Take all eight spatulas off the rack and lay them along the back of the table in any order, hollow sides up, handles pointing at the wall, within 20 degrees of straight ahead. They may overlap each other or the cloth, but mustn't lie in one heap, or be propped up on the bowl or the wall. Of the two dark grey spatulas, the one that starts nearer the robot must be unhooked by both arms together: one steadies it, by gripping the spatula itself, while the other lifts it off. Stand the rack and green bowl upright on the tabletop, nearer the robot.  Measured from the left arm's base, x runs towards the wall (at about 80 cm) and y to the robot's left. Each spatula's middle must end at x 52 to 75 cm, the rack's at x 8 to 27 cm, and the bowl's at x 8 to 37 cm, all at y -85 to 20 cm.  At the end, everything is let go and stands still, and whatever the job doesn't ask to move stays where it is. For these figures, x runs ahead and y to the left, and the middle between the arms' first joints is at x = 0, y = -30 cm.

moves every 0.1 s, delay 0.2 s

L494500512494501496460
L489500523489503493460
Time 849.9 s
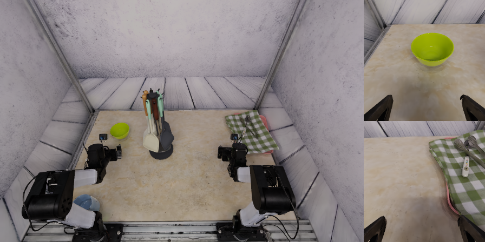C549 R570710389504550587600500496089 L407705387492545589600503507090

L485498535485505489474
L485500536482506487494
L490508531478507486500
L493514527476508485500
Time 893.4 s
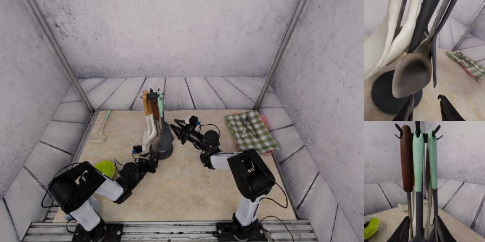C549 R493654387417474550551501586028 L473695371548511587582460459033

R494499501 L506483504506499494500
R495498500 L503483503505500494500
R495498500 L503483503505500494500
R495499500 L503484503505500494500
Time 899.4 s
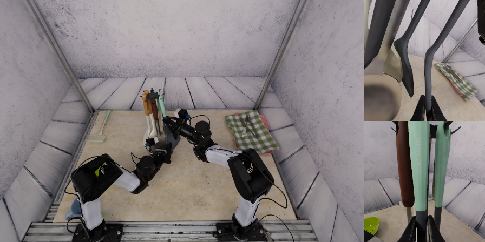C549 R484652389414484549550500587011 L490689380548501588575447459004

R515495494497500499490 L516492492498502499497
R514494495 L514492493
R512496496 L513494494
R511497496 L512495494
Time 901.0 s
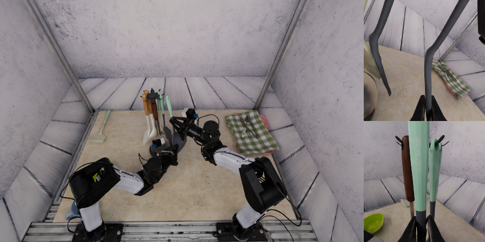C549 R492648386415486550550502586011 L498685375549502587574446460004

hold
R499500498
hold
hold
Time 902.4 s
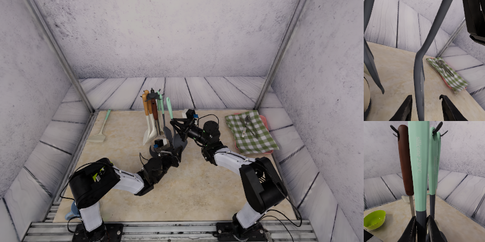C549 R492651386414490550550504587011 L500686374553503585573448456037

R512489510 L493500494
R524489520 L490502487
R525489521501501500500 L489502486
R529497526496504498500 L489502482
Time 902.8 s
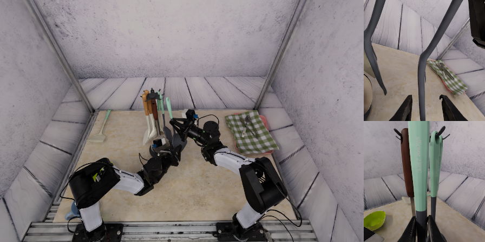C549 R494649387414488550550502587011 L498685374551502586573445459037

R527511526491505496500 L489502481
R524520524488505495500 L488504481
R527527526485507493500 L487501480501498503500
R529531528483510492500 L486498480502496505500
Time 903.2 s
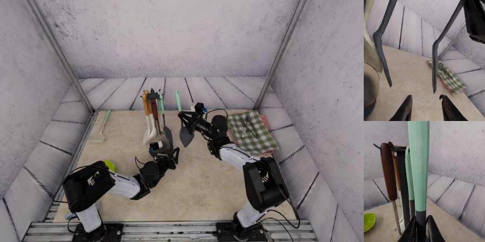C549 R504647394417490555555503583011 L495684368551501586572445458037

R524529524484509493500 L487498483502496505500
R525531525483510492500 L488497487502494508500
R528534528482511491500 L487500491502492511500
R527530526484511492500 L490504492501492512500
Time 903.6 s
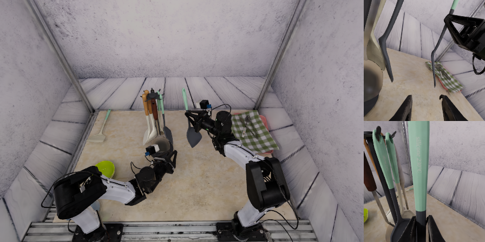C549 R511653400422502562562508578011 L493679363548498588573445459037

R530535527483512492500 L490505493501492513500
R531541527481513491500 L490505495501491514500
R527537525483511492500 L492505496501492513500
R530537526482512492500 L493501497502492512500
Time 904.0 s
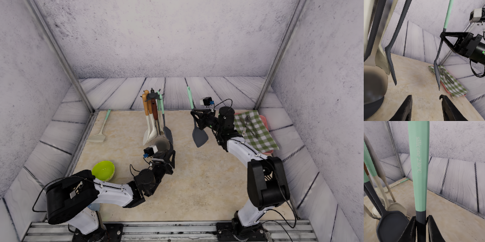C549 R519658407430514570571512569011 L491676361541498591579450463037

R532538526482513492500 L494498498503491512500
R529534522484511493500 L495497499503492511500
R531537522483512492500 L495494500503492511500
R533538523481513491500 L494493500503491512500
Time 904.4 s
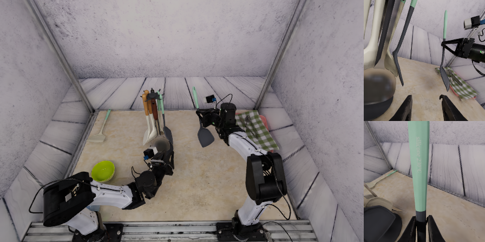C549 R527664415440528575580515559011 L489675360534497594584457468037

R529534521483511492500 L495494500502493511500
R532536521483512492500 L495494500502492512500
R534540520481513492500 L494495501502492513500
R530537517483511493500 L496496502502493512500
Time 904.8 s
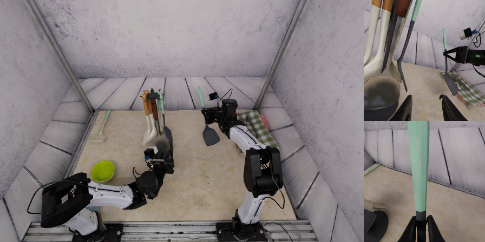C549 R535670422450541577586515548011 L488671360527495596589462474037

R532538518482512492500 L495495502502493512500
R534539518481513492500 L495494503503492512500
R530535516483511493500 L496495503502493511500
R533538515482512493500 L496494504502493512500
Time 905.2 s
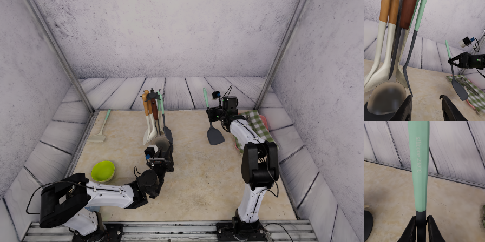C549 R543677429462553576592514536011 L486667361519494598593468480037

R535541514480513492500 L496493505503492512500
R531537513482512493500 L497495505502493511500
R533540513481512493500 L496495507502493511500
R535543511479513492500 L496496509502492512500
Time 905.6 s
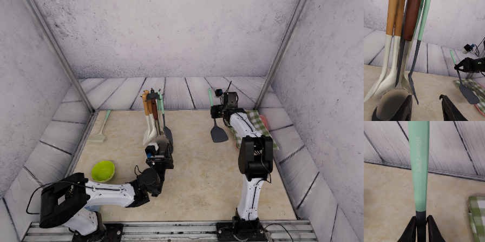C549 R551683436475564573596511524011 L484663362511491599596474487037

R532538510482512493500 L498499508502494512500
R532544507481512494500 L497499510502493513500
R532550505480513494500 L496498512502492513500
R529547506482512495500 L497498512502493512500
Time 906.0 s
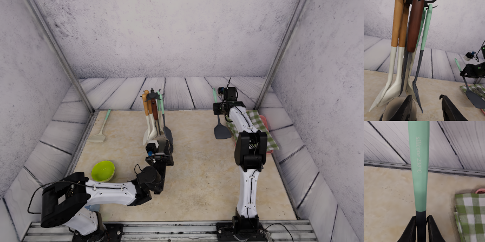C549 R558689442487573567599505514011 L483659364506488599597479492037

R525554502483510496500 L496496514502492512500
R521560497484509497500 L495496515502491513500
R516549495487507498500 L497498513501493512500
R512547496490505499500 L497498512501493512500
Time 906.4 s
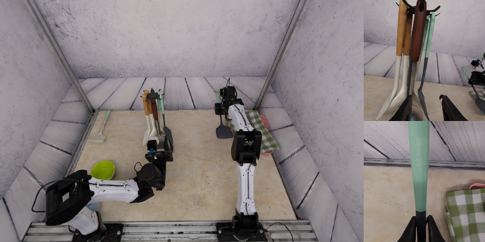C549 R564699447496579561600501505011 L481656367498485599599485500037

R509542497493504500500 L498499511501494512500
R508539499495503500500 L498499512501493512500
R508536498495503501500 L500503510500495511500
R508538497494503501500 L500503509500496510500
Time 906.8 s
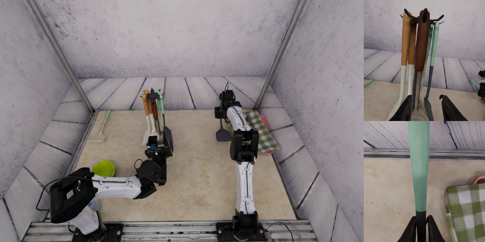C549 R565707448498581558600500504011 L479652370492482598599490506037

R508539497494503501500 L501503508500497509500
R507539496494503501500 L501503509500497509500
R507538496494503501500 L502504508499497509500
R507537495494503501500 L503506508499497509500
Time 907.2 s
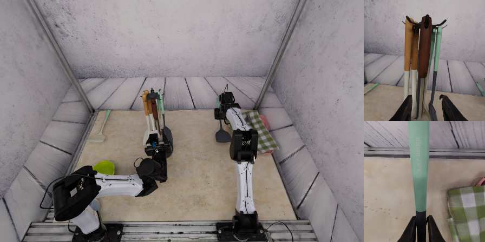C549 R565711449498581558600500504011 L478650371489479597599492510037

R507535495494503501500 L503506508499497509500
R507535495494503501500 L503507508499498509500
R507535495494503501500 L502506508498498509500
R507533494494503501500 L503507507498499508500
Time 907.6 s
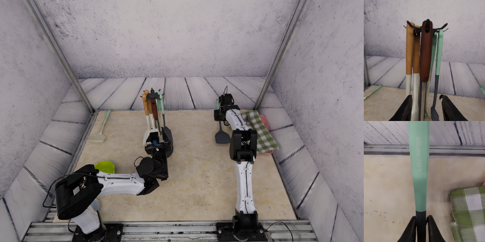C549 R565714449498581558600500503011 L477649372486478597599494513037

R507531493493503501500 L504507506498499507500
R507528493493503501500 L505509505498500507500
R507527493493503501500 L505509505498500507500
R507527493493503501500 L505510505498500507500
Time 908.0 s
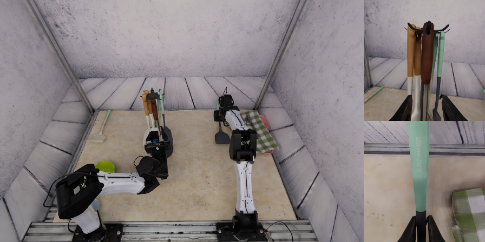C549 R565715450498581558600500503011 L477648373485478596599495514037

R507527493494503501500 L506510505498500507500
R506526492494502500500 L505509504498500506500
R505524491494501500500 L504505503499501504500
R504521491494501500500 L503501502
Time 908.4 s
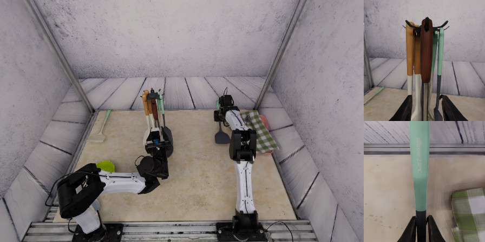C549 R566716450498581559600501502011 L477650374485478597599499515037

R503518490494500500500 L502501501
R503515489494500499500 L503500500
R501511490494500499500
R499505493496500500500
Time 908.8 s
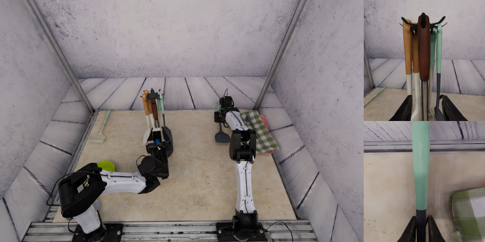C549 R567720450498582557600501501011 L478651374486478597599501514037

R498499497
R497494501
R498492504
R498490506504499500500
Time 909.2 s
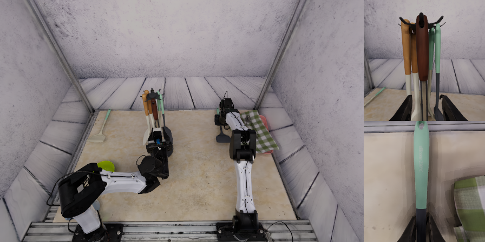C549 R568724446499586551600501500011 L478651374487478597599501514037

R498490506504499500500
R498490506504499500500
R499491506504499500500
R499491506504500500500
R500491506503500500500
R499491506503500500520 L496494512
R500492505503500500520 L493489523500499499500
R500492505503500500513 L494489521
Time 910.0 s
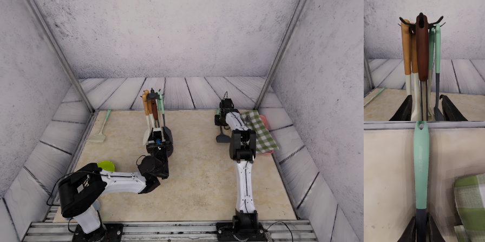C549 R568724446499586551600501500018 L478651374487478597599502514037

R500493504 L494490522
R500494502 L497493520
R500494501 L497492521
R500495501 L496495516
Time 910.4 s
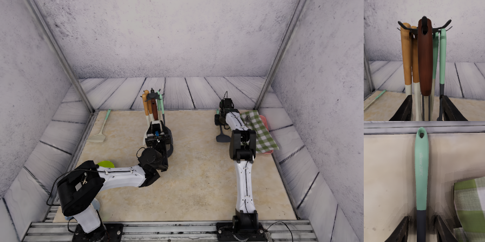C549 R568724447499585553600501500030 L476647382485478596599501516037

R500495501 L498498513
R500495501 L500499511
R500495501 L499498512
R500496500 L498499512
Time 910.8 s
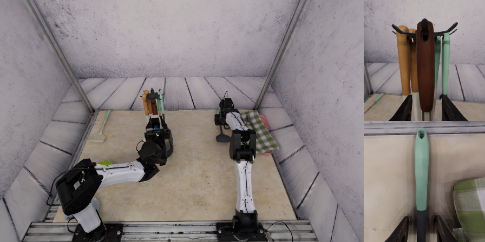C549 R568723448499585553600501500030 L475645386486478597599502515037

R500496500 L498501512
R500498499 L498502511
R500498499 L498501511
R500498499 L499500509
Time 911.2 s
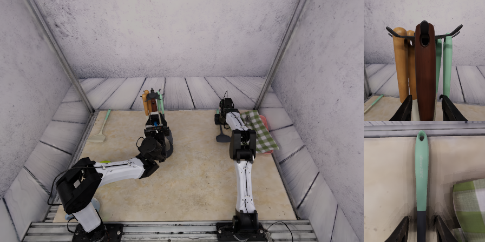C549 R568723448499584554600501500030 L474644390486478597599502515037

R500498500 L499501506
R500498499 L499501503
R500498500 L499502502
R500498500 L498502502
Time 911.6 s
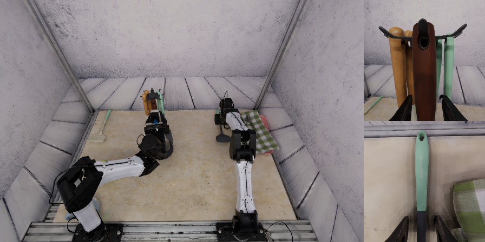C549 R568723448499584554600501500030 L474644391486479597599502514037

L498502502
L498501502
L499501501
hold
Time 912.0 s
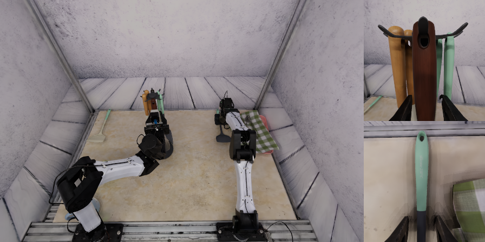C549 R568723448499584554600501500030 L474644392486479597599501515037

hold
hold
L500500500500499500463
L500500500500499500462
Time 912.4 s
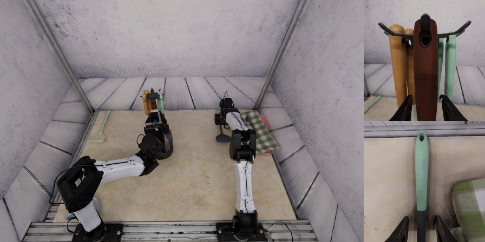C549 R568723448499584553600501500030 L474644392486479597599501515037

L500500500500499500478
L500500500500499500478
L500500500500500500478
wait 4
L499499497496503500490
L499498495493506500490
L498498491487510500490
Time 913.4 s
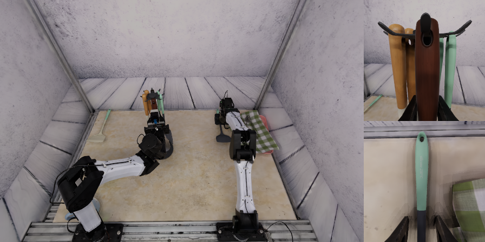C549 R568723448499584554600501500030 L474644392486479597599500515023

L496497488484513500490
L495497486482515500490
L494497486481517499490
L494497486485516499490
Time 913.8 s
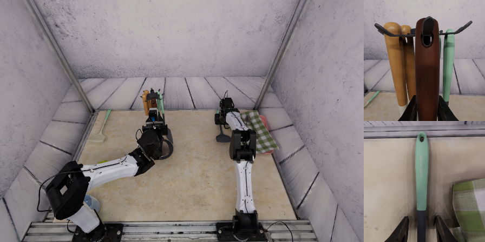C549 R568723448499584554600501500030 L474644390495493600600503505023

L494494487489516498490
L494492486494511498490
L495490485497506497490
L496488483499503497490
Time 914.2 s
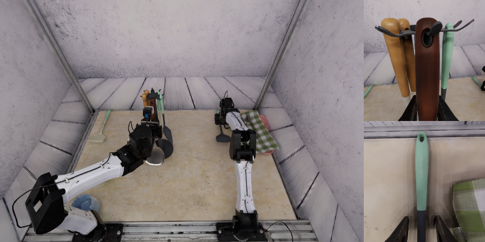C549 R568723448499584554600501500030 L472644387510507599599504489023

L495486481501501497490
L494485481501500497490
L494483481502500497490
L492483483503499496490
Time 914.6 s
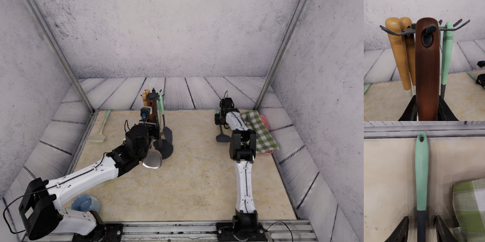C549 R568723448499584554600501500030 L472644383513510599599504487023

L491484484503499496490
L491485484503498496490
L490485485503498496490
L491486486503498496490
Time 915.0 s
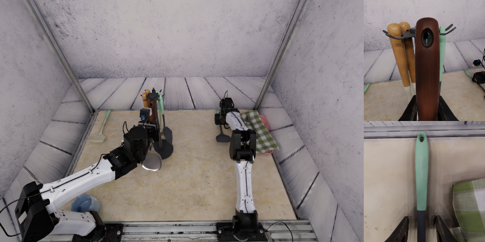C549 R568722448499584554600501500030 L472642380514510598599504485023

L491488489503498496490
L491489491503498496490
L491490493503498496490
L491489493503498496490
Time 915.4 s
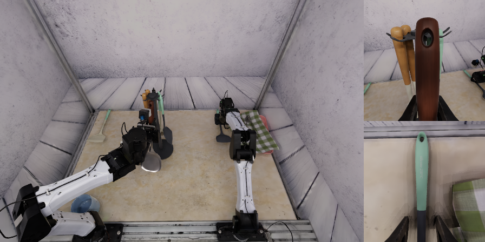C549 R568722448499584554600501500030 L472641378514510598599504485023

L491488493503498496490
L491488493503498496490
L493489494503498496490
L496493497502498497490
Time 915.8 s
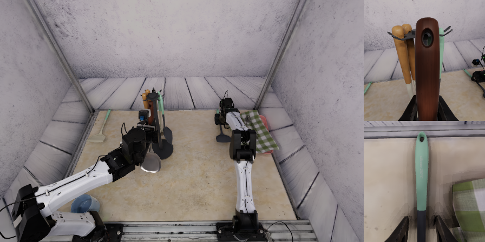C549 R568722448499584554600501500030 L471640377514509599599503486023

L499497499
hold
hold
hold
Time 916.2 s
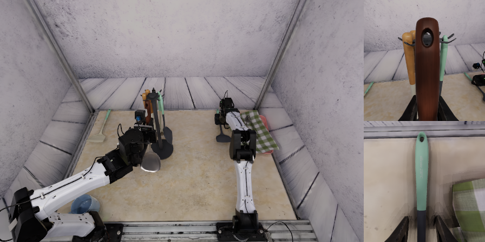C549 R568722448499584554600501500030 L470638376512508599599501488023

hold
R500488495 L487502504
R500475491 L472503507499500501490
R500465487 L461504508498501501490
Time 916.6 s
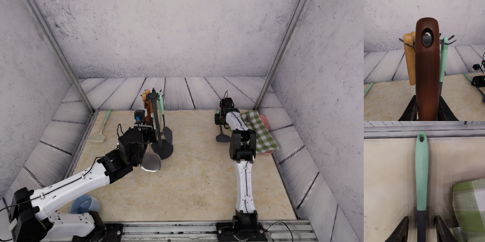C549 R568722448499584554600501500030 L470638376512507599599501488023

R496462483501498501500 L459505514495501501490
R492468478501496503500 L467511518491502501490
R488477476500494504500 L475521522486504502490
R482485478502490506500 L479526525483504502490
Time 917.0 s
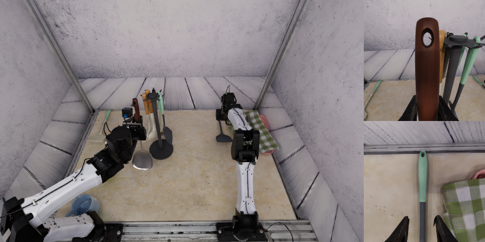C549 R568706445499582558600501500030 L454639381507509599600499493023

R477488482504487508500 L481525527482504501490
R472489484506486509500 L483524528482504501490
R470488489509485510500 L483525528481504501490
R469487490510484510500 L482526527481503500490
